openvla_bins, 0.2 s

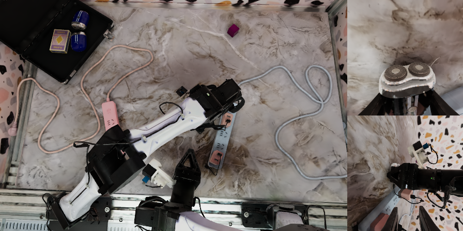R 45 116 636, 19 -79 59, 13 -57 -81, 28. L 103 10 765, 11 15 98, 73 -69 2, 56. Camera 769, -1 -23 -97

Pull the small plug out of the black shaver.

132 111 140 128 128 128 77 116 122 120 114 146 151 108
